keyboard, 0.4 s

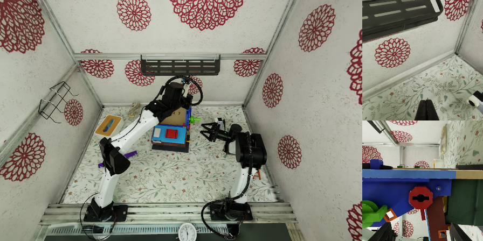R 129 727 539, -92 0 39, 0 100 0, 62. L 40 530 611, 50 35 79, 85 0 -53, 0. Camera 879, 0 77 64, 100 0 0

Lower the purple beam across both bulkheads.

L> a12 f10 s25 k2 e1 j1 z42
